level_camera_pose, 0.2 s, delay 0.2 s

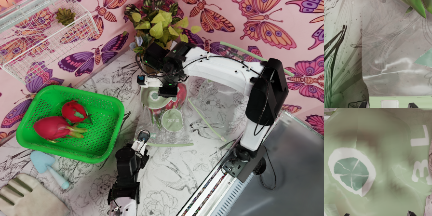R 20 633 350, -10 99 13, 6 -12 99, 50. L -97 712 148, 3 63 77, 92 29 -27, 35. Camera 749, 1 92 39, 100 -1 0
R505658337490599513506488599050 L476678287503563577592529473035

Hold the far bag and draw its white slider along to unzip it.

R509664334497600506505494600050 L476680289503563577592529473036
